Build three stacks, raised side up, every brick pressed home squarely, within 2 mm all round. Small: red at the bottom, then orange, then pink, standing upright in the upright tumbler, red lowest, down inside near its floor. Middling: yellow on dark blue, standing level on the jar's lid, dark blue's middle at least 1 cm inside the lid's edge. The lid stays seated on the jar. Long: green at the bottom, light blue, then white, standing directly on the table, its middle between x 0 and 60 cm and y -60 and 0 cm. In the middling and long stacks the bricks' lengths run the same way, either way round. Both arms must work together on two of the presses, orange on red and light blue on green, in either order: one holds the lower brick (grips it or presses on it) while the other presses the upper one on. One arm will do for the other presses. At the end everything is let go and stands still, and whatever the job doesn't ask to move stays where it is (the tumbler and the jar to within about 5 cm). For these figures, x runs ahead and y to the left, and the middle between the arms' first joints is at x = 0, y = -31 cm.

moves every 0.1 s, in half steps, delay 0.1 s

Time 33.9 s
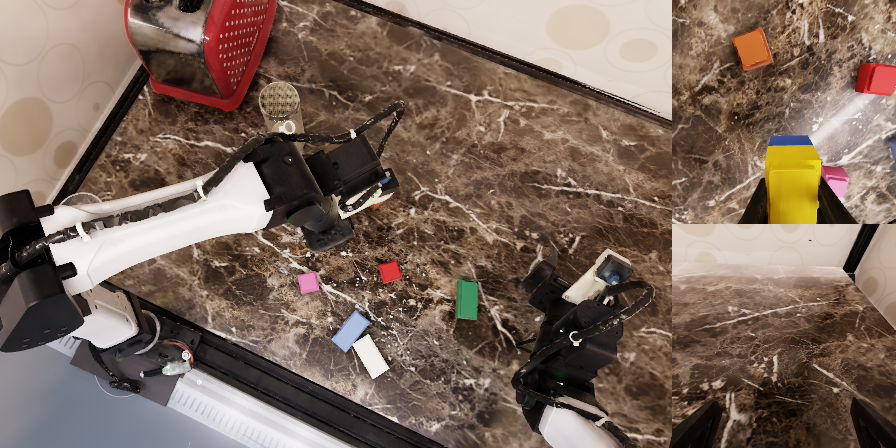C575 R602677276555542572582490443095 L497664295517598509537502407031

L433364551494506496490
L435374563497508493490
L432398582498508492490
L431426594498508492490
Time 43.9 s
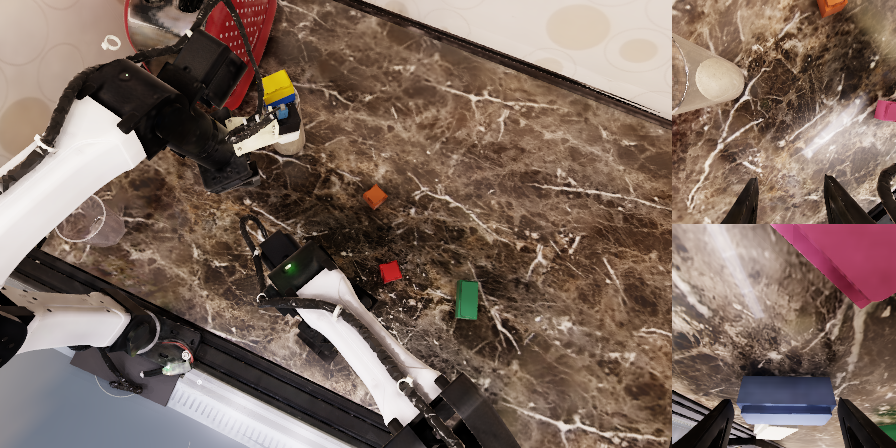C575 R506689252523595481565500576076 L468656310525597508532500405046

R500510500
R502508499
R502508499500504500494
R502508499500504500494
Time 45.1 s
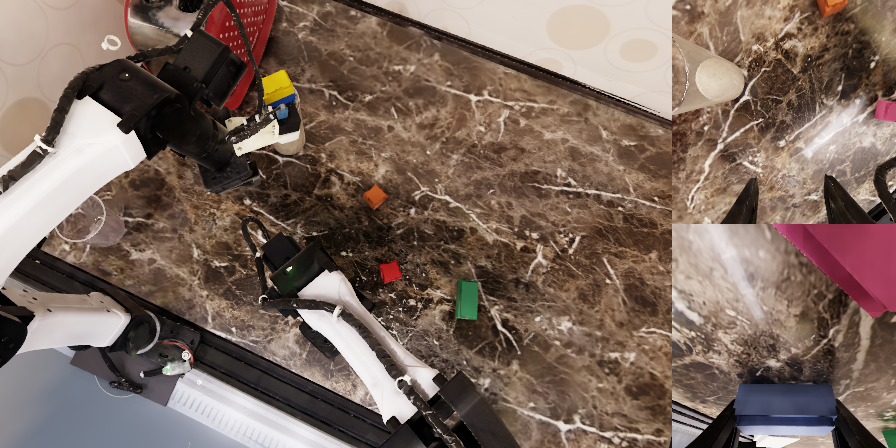C575 R506690252523596481566499576063 L468656310525597508532500405046

R500500500500500500460
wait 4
R504478494497500499490
R508456489496502495490
R499412503508516507490
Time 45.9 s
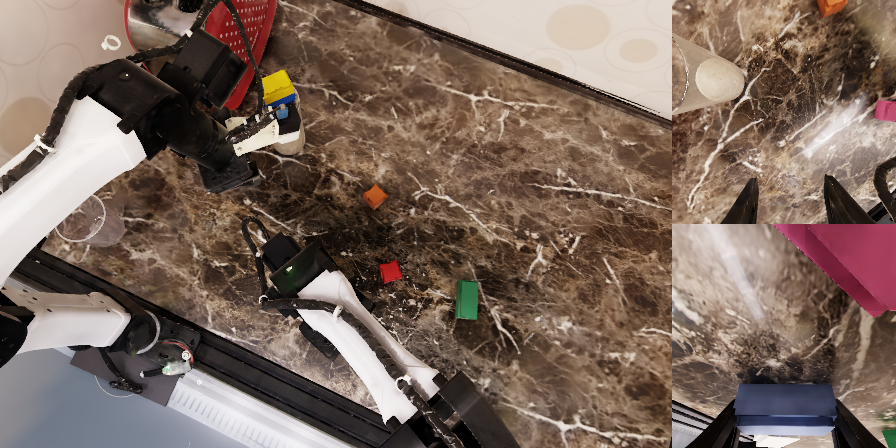C575 R507690252524595480566500575062 L468656310525597508532500405046

R489374523520530519490
R541372516530546526490 L527498505506498493540
R599384505532556527490 L553496510513498485540
R652412485527562520490 L595504491514504478523
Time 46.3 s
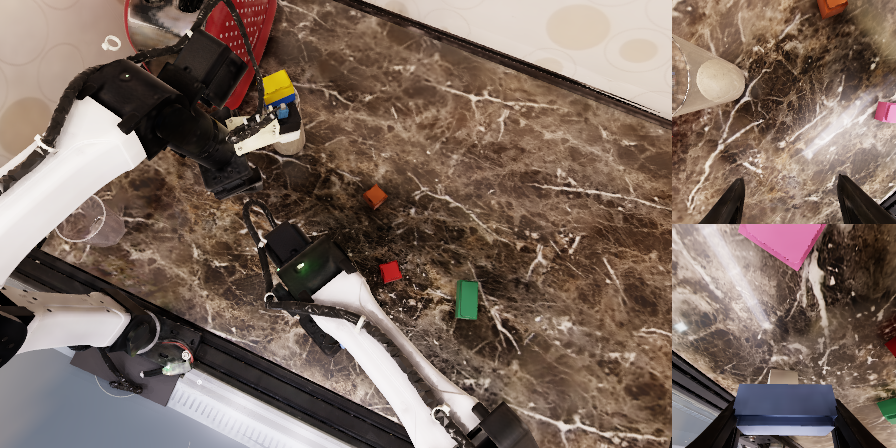C575 R509677253514598485576499565062 L469656310526596509532501405075

R661438485527560516490 L624510469514510474500
R650452490532556516490 L645514450512514470500
R644456492534552515490 L651514445512514468500
R645454499539552513490 L655514445509514467500
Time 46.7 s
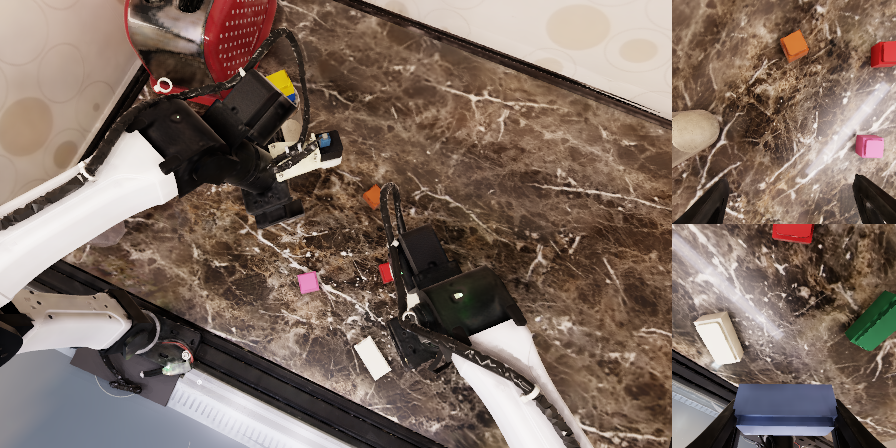C575 R541667248503600495596499529062 L489660301538592511521503402088

R645454503542550509490 L655518445507514468500
R645458503540548506490 L655522443505514469500
R644458501540546501490 L654522442505514467500
R624464502534540497490 L654520442505516467500
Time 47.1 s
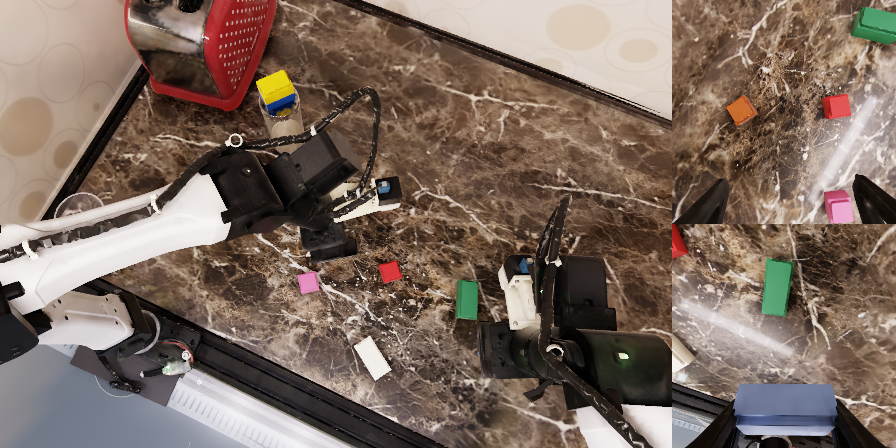C575 R567661246501599511600500494062 L511665288549587506509502400088

R606468501531532496490 L653518440505516467500
R572474504524520495490 L655514439503516468500
R546478505520510495490 L661502438504516465500
R522482510515502495490 L660496441503516463500
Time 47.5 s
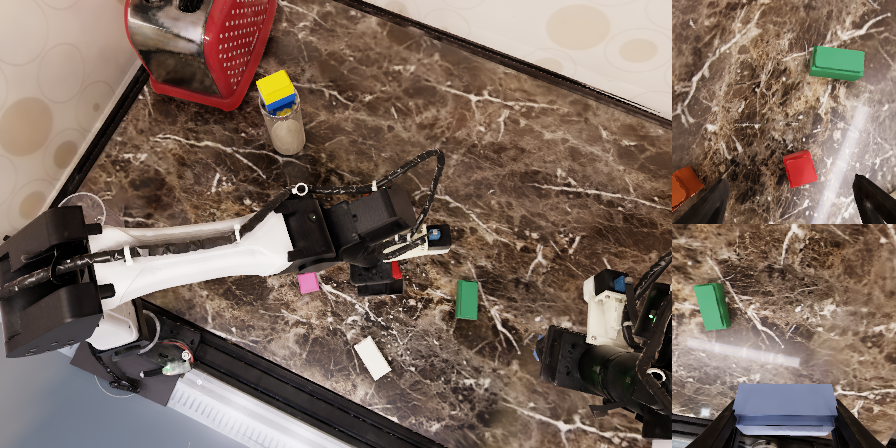C575 R581659243505598518597500474062 L531674276556583500498501400088

R510482511514498496490 L653500440500518467500
R505484511514496496490 L631504450500514471500
R505484511512496497490 L614504456500512476500
R505484511512496497490 L583496470501508482500
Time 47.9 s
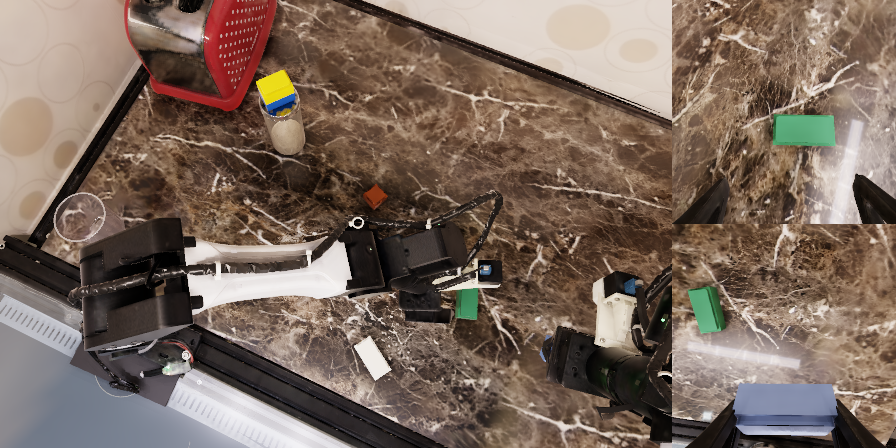C575 R582659243505598519597500474062 L548679267563577494490501401088

R503484512512496497490 L563490479500506485500
R503484512512498497490 L544484491500502487500
R502488510507498497490 L531484496501500488500
R503494505 L527486496500500491500
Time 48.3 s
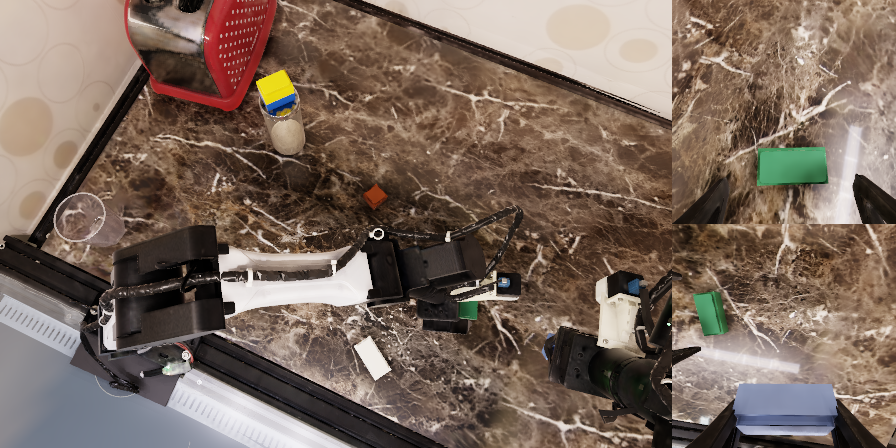C575 R582657244506597524597500475062 L554680264566575492487500401088

R502498504 L525486497500500491500
L525486497500500491500
L523486498501500493500
L521488497501500493500
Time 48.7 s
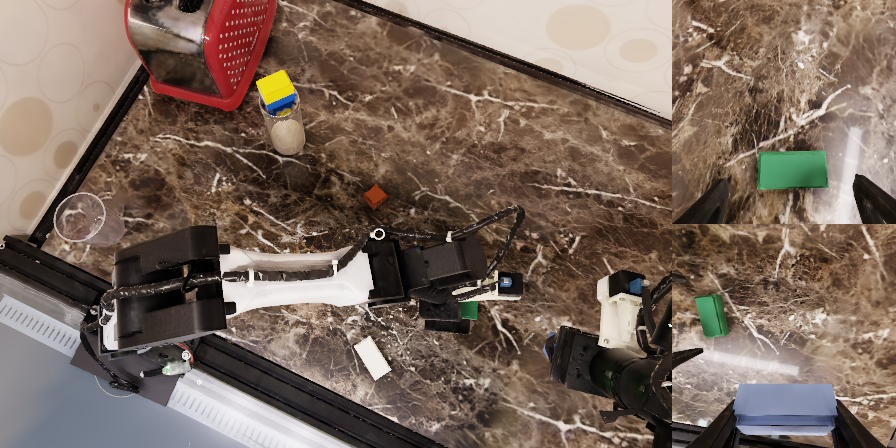C575 R582657245506597524597500476062 L555679264567574491487500401088

L513492499
L504496500
L501500502
hold
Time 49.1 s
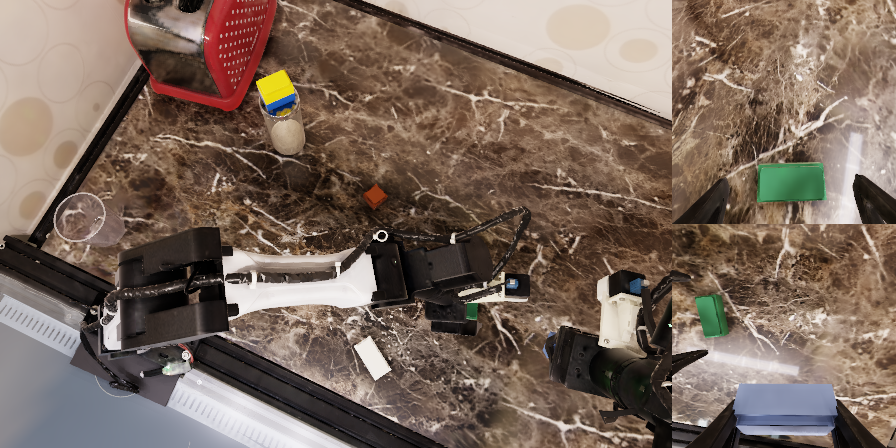C575 R582657245506597524597500476062 L557678263569572491486501401088

L499502503
L499504503
hold
hold
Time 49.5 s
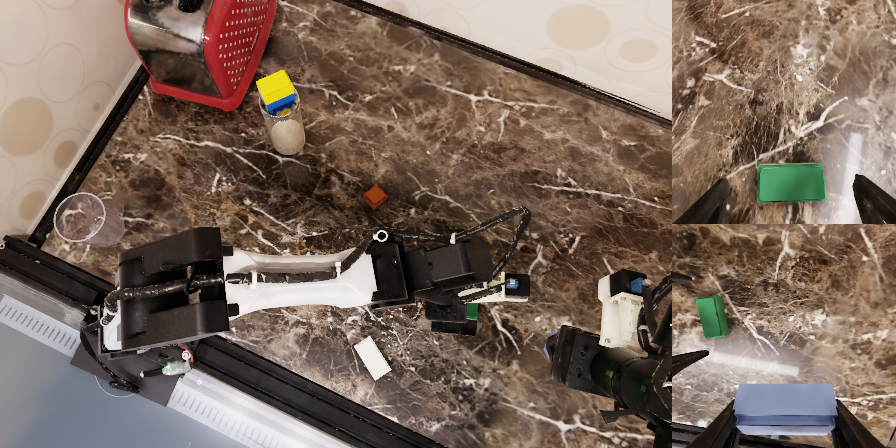C575 R582657245507597524597500476062 L557678263568572491486501401088

hold
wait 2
L507510501502500495500
L514522502502500490500
L506546499502500495500
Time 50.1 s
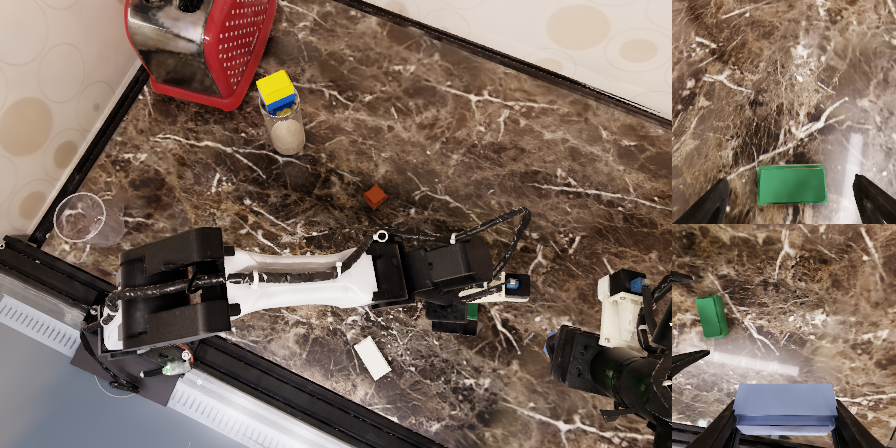C575 R582657245506597524597500476062 L558678263570571491486501401088

L491572495501500502500
L482570495502500508500
L482556495500500509500
L489530496
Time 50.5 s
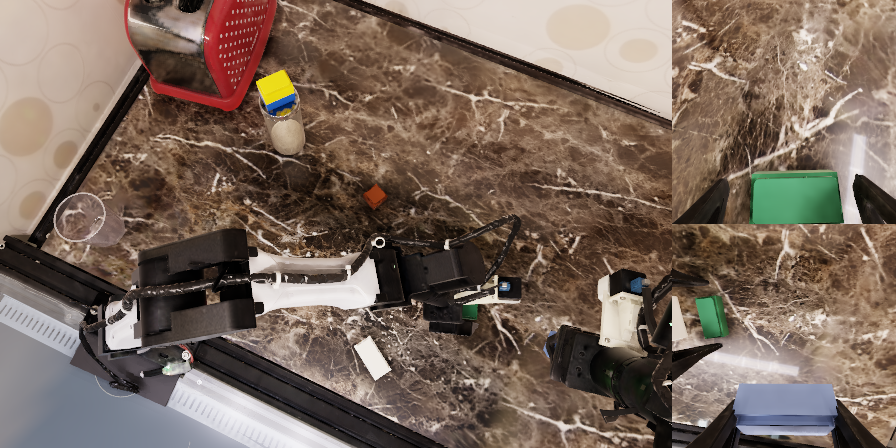C575 R582657245506597524597500476062 L558688263569572491487501401088

L492514497
L491512495
L489514496
L489514496501500502494
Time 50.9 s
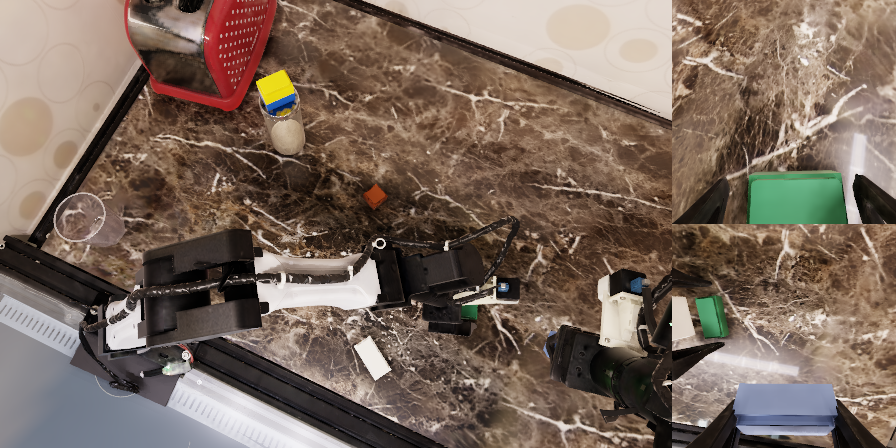C575 R582657245506597524597500476062 L558688263569572492487501401088

L489514496502500504494
L489512496
L495506498
L496504500
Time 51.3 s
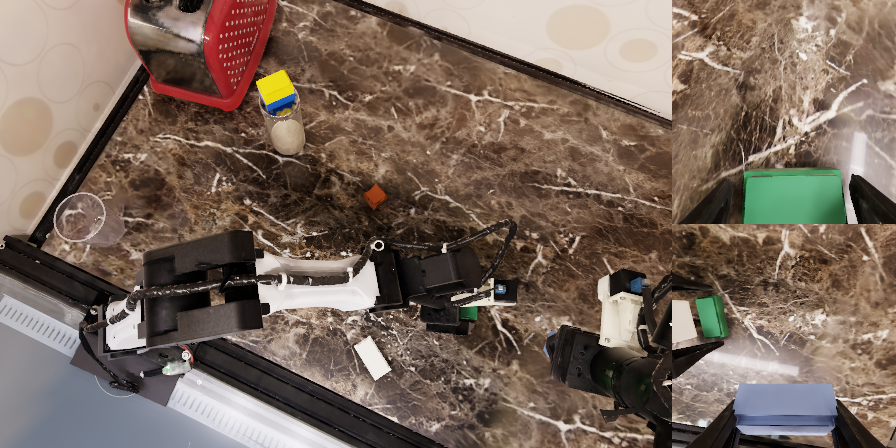C575 R582657245506597524597500476062 L557689263569572492486502401082

L496502502
L498500501500500500460
L498500501500500500460
L498500501500500500460
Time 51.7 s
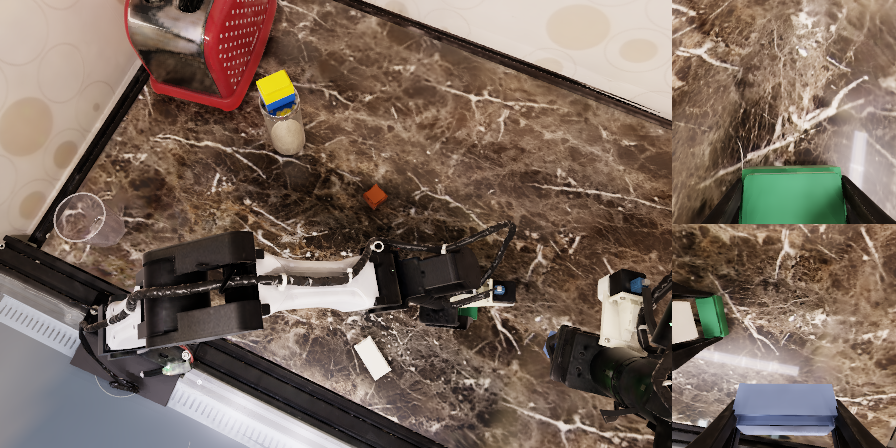C575 R582657245506597524597500476062 L557690263568573492487502401063

L498500501500500500460
L498500501500500500460
L498500501498500501460
hold
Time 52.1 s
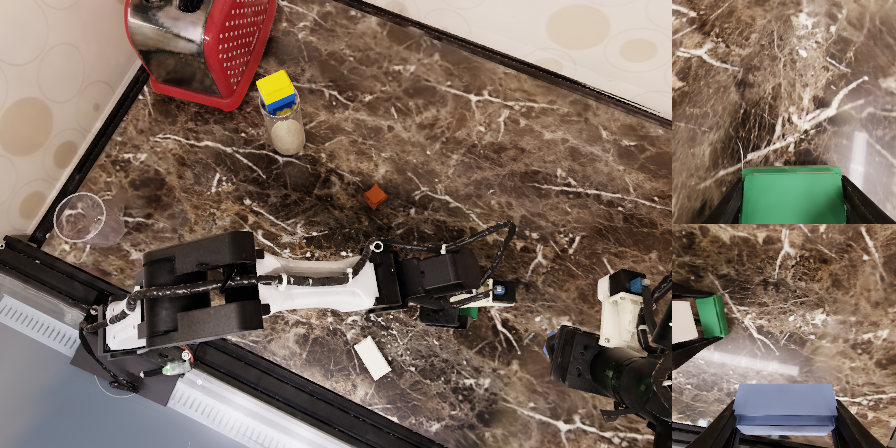C575 R582657245506597524597500476062 L557690263569572492487502401063

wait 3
L496484502499498503490
L495468503499496503490
L493452508499470503490
L492434517500444500490
L489442514502420499490
L484454508504408498490
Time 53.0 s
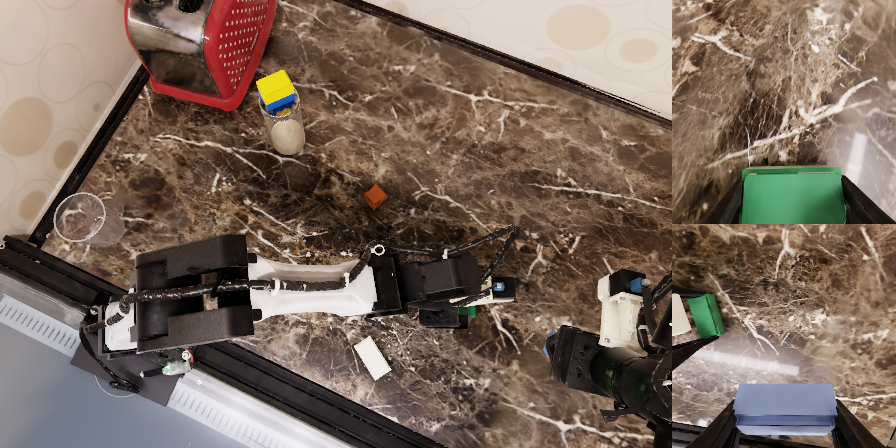C575 R582657245506597524597500476063 L555687263566575504504501400063

L478476506506406499490
L475490512507406501490
L484486518508412498490
L495488522509418496490
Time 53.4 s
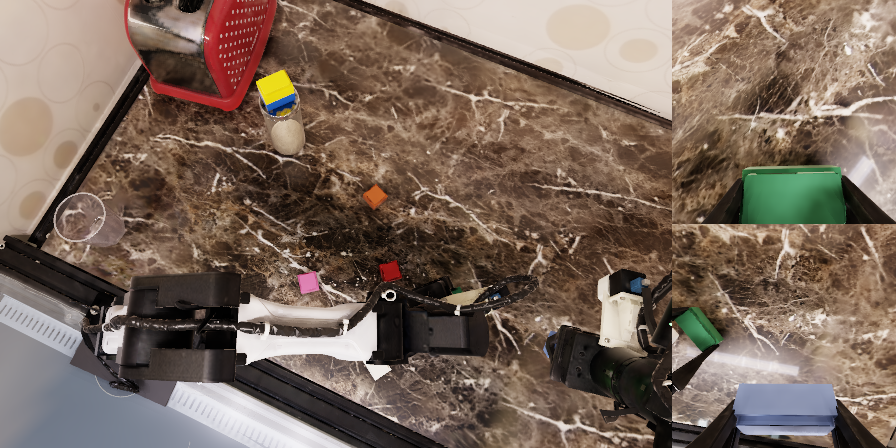C575 R582657245506597524597500476063 L553686260557577530542504409063

L508494516507432490490
L518494509507442486490
L514506507506460489490
L509516505507474490490
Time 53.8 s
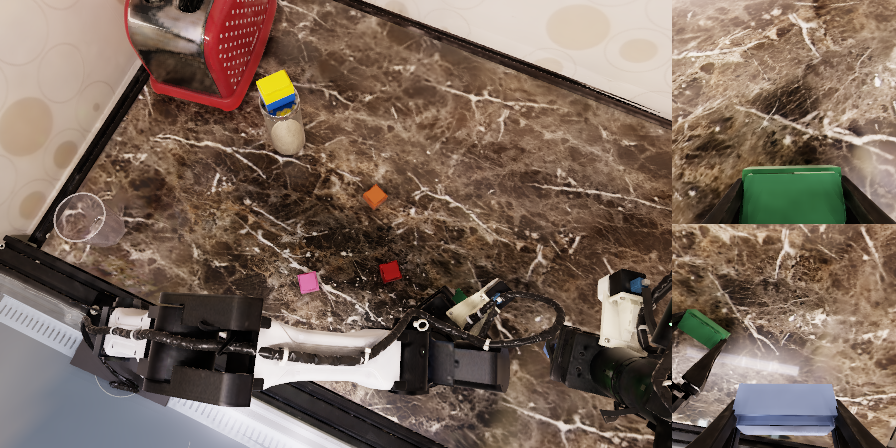C575 R582657245506597524597500476063 L555686260551574544563502423063

L497520508507484497490
L495520509507488501490
L497512508506492499490
L498506505506494499490
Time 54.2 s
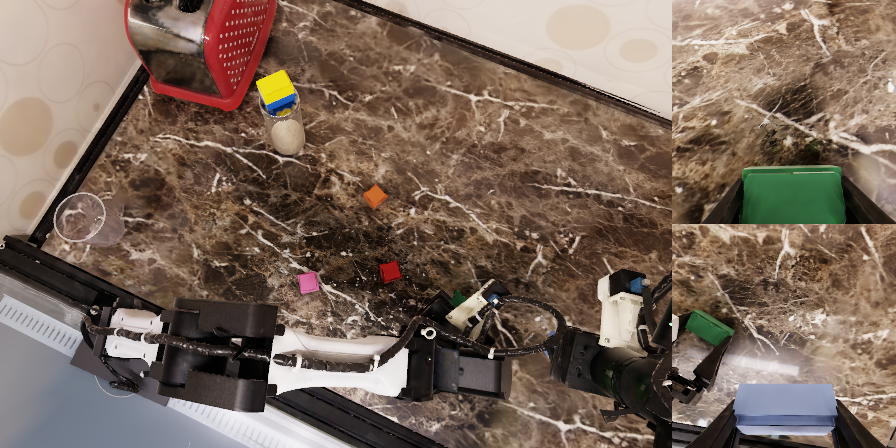C575 R582657245506597524597500476063 L555689260548574547569502427063

L500502504506496499490
L500500504508496498490
L500500504508496498490
L500500504508496498490
L500502504506496499490
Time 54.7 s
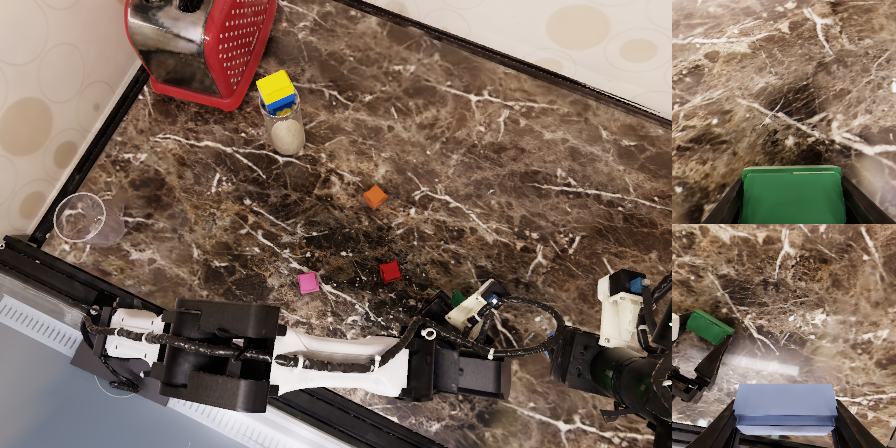C575 R582657245506597524597500476063 L555689260548573549569502428063

L500504504
L500502504
L501500502
hold
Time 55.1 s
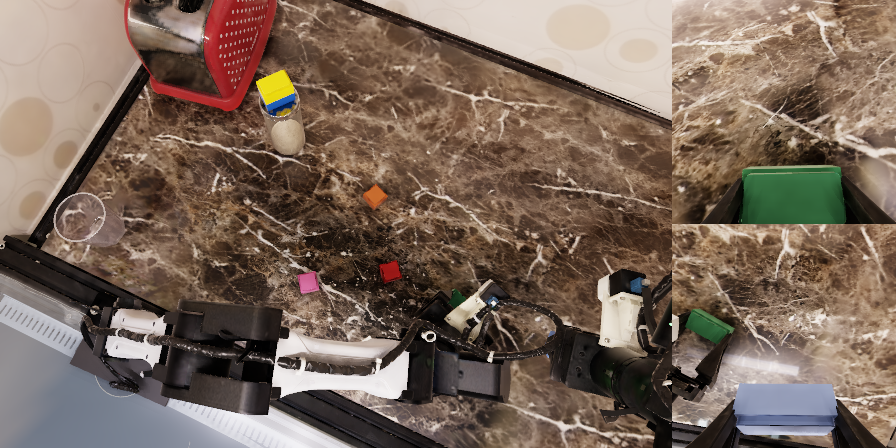C575 R582657245506597524597500476063 L555689260548572551570504429063

hold
hold
L502500499498500501517
L502500499498500501517
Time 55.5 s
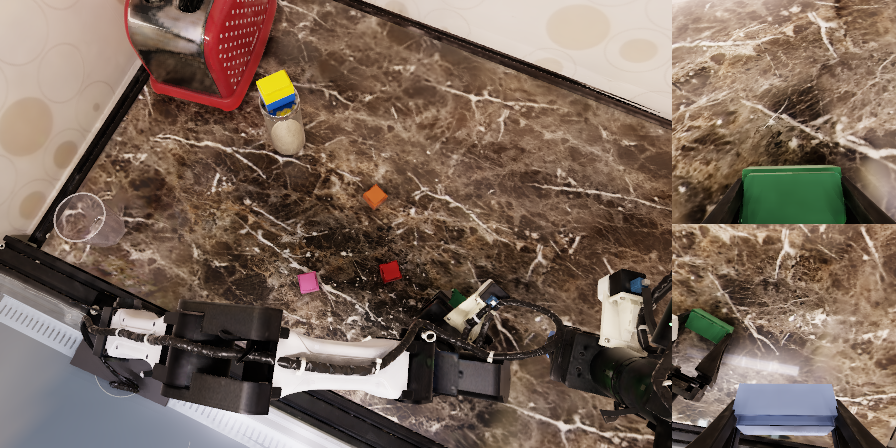C575 R582657245506597524597500476063 L555689261548572551570504429063

L502500499498500501515
hold
L504492498
L504492498
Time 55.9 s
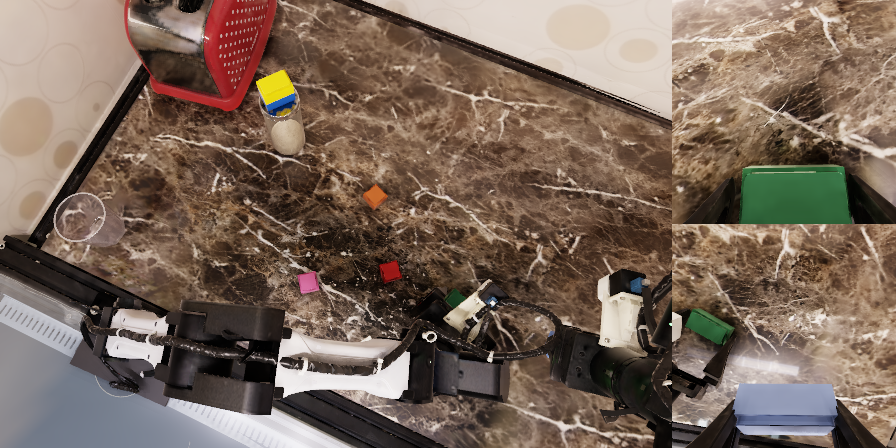C575 R582657245506597524597500476063 L555690261547572551570504429078

L509474500500500496500
L513454500502500490500
L524418500515498466500
L532386498528496443500
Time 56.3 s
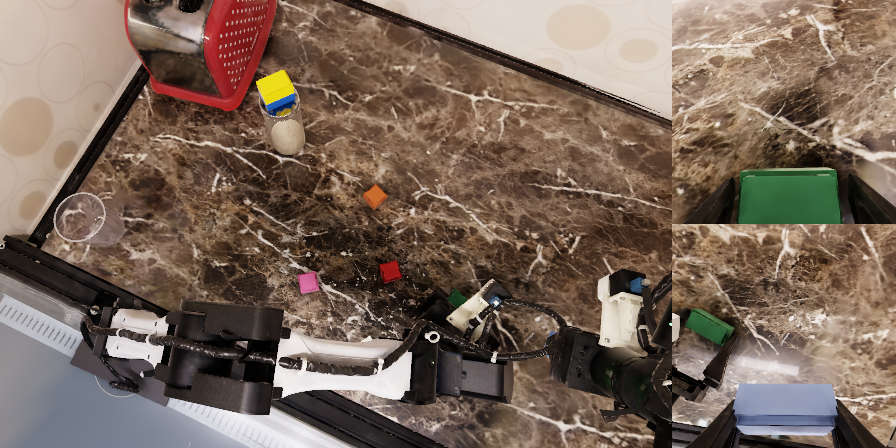C575 R582657245506597524597500476063 L556688261549570552571503430078

L518402492537496437500
L507422486540498435500
R493508499493516503490 L491468491536498454500
R484518499483532506490 L477504498532498474500
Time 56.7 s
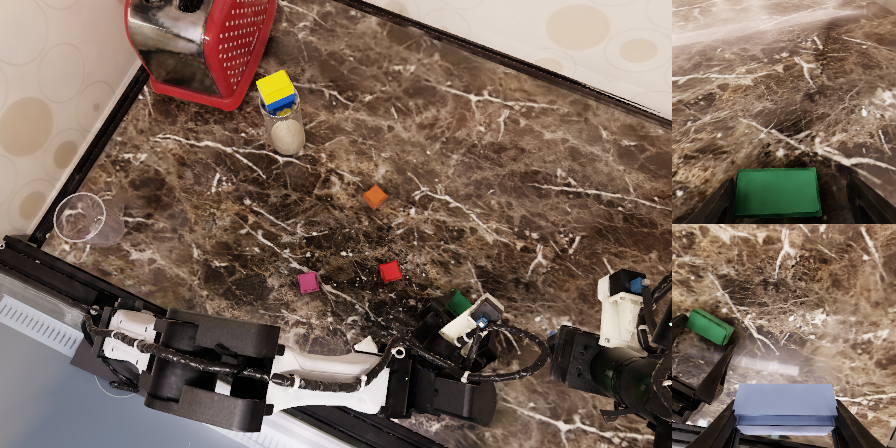C575 R582657245506597523597500474063 L555685258562549561570500429078

R458534515468544513490 L486512502521496484500
R437548530456550520490 L488528503515498493500
R424558544452556525490 L490530502510498498500
R419562549449562528490 L488522503507500501500
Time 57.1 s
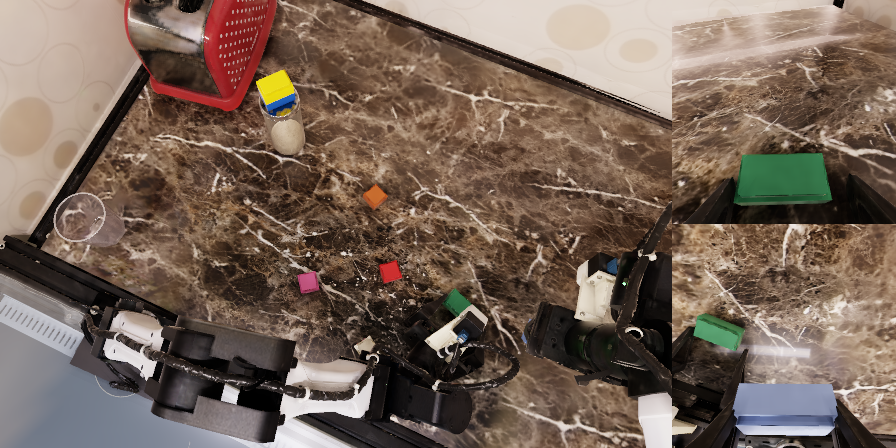C575 R574664251501600504591501458063 L554689258564541565571502429078

R421562548454562528490 L492512502
R420562551459558530490 L492506502
R429558533470546525490 L492504502
R437554521480532518490 L491506500
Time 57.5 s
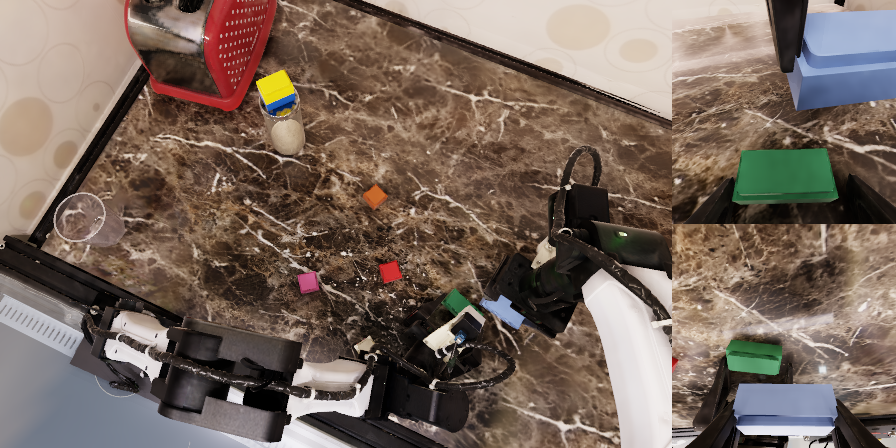C575 R563675261487598484577500437063 L554689258564540565571502429078

R451536494485520511490 L491506500504500500495
R461526483488510508490 L489506501504500500495
R474518477489506505490 L492506502504500500460
R483514477489504505490 L496504500503500501460
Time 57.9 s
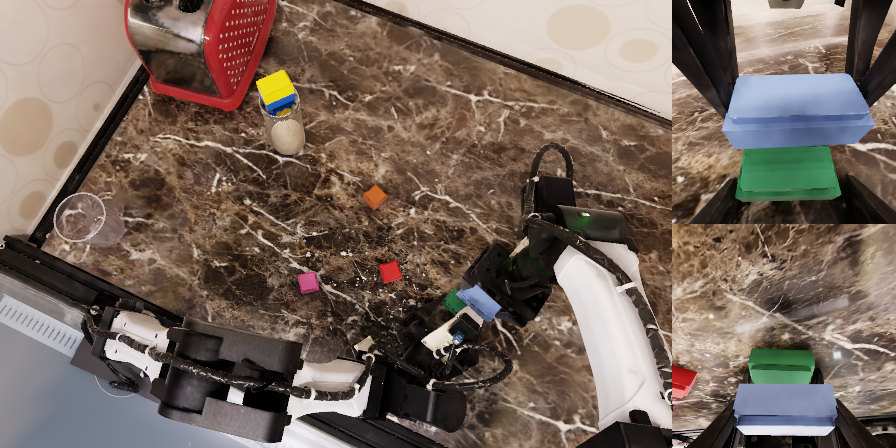C575 R558679262482597482573500431063 L552690258564540566571503429063

R489510481491502504490 L500500500500500500460
R490510483493502503490 L500500500500500500460
R490510483493502503490 L500500500500500500460
R492510482491502504490
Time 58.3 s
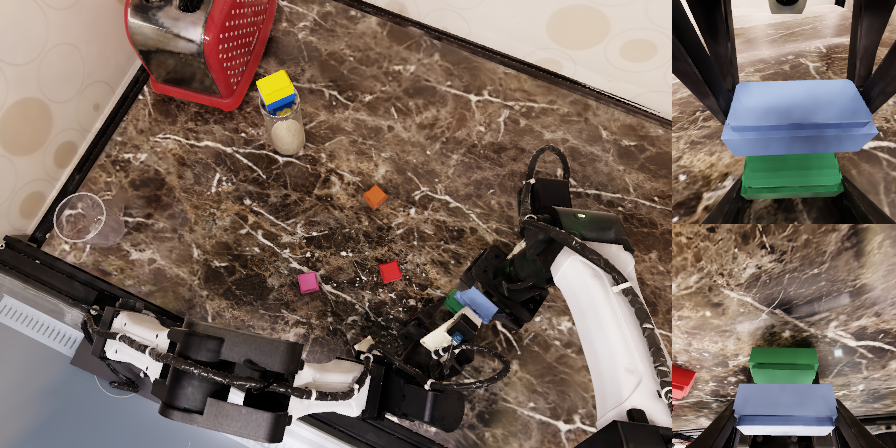C575 R557680261481596481572500431063 L552690258564539566571504429063

R493506485493500503490
R495504489
R495504489
R496502491
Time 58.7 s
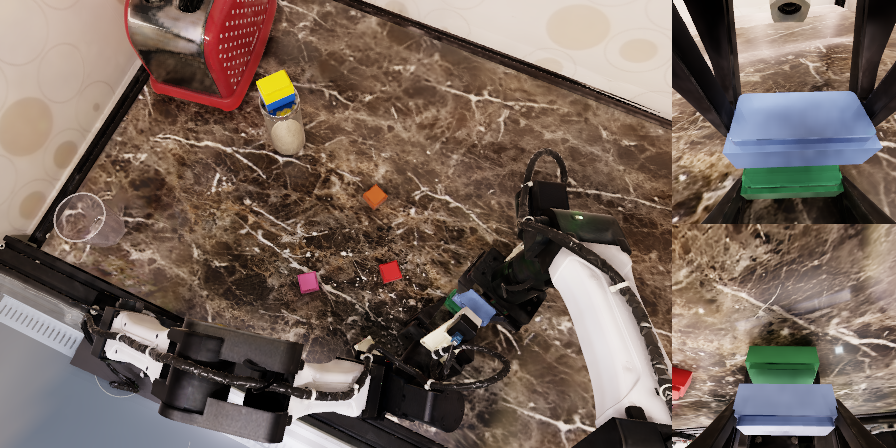C575 R556680260480596480572500430063 L552690258564539566571504429063

R497500495
hold
hold
hold
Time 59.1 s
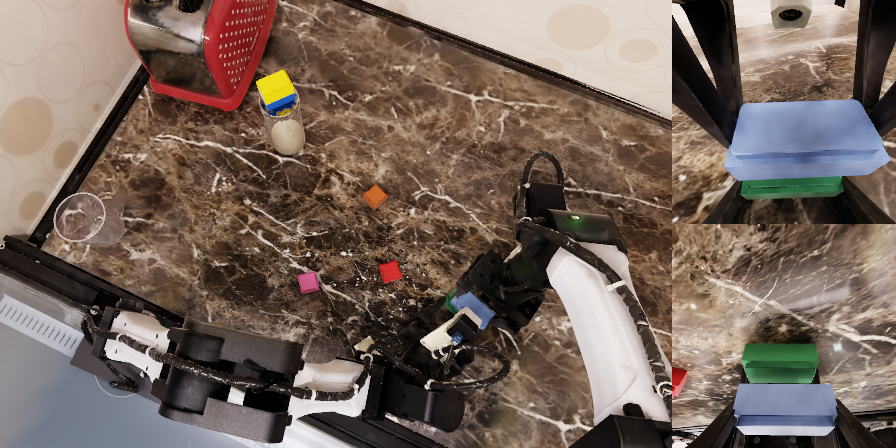C575 R556680259480595478572499431063 L552690258564539566571504429063

hold
hold
hold
R498506505 L500500500500500500508
R496514506501502497490
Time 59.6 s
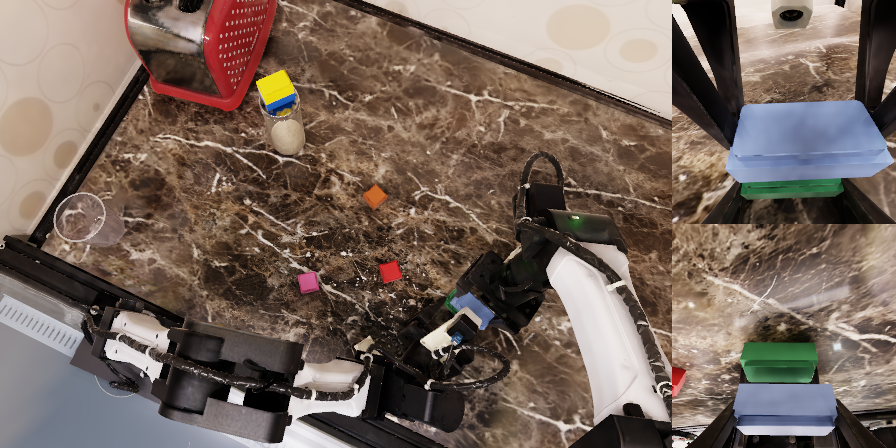C575 R556680259480595478572499431063 L552690258564539566571504429063

R494518507
R495520509
R497518508
R500514509
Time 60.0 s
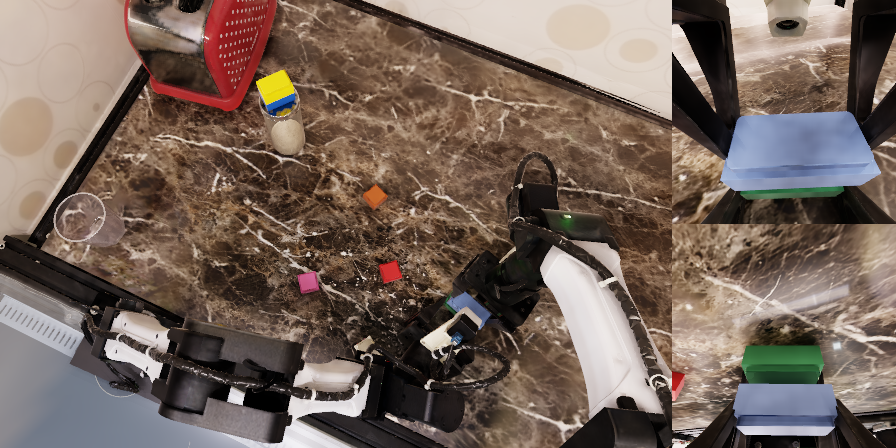C575 R555682260480595477572498430063 L552690258564539566571504429063

R501510506
R501508506
R502508504
R502506504
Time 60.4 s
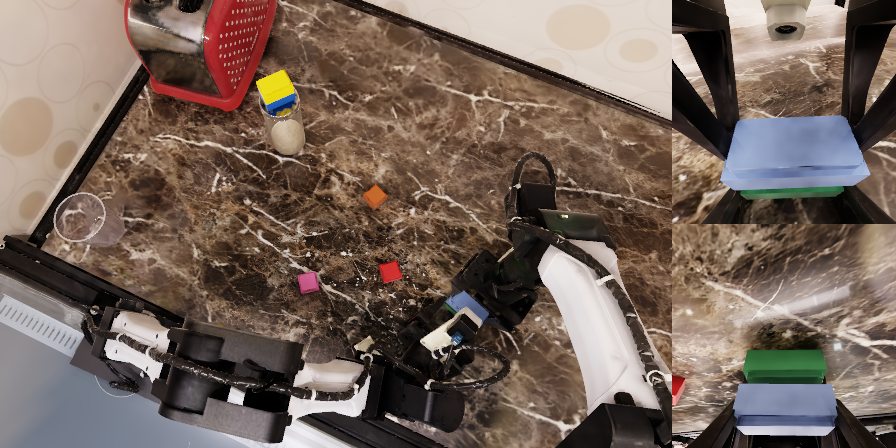C575 R555683260480595478572498430063 L552690258564539566571504429063

R502506504
R502502504
hold
hold
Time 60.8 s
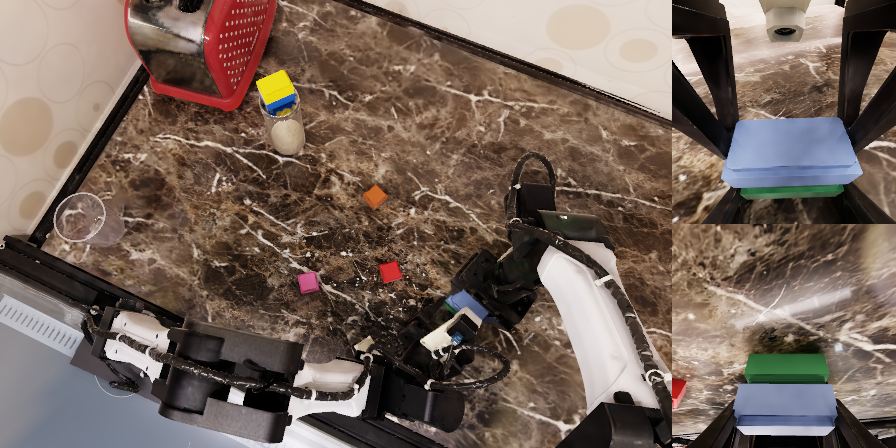C575 R555684261480596479571499430063 L552690258564539566571504429063

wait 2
R501504497
R501508497496500502490
R501510497
R501512497496500500490
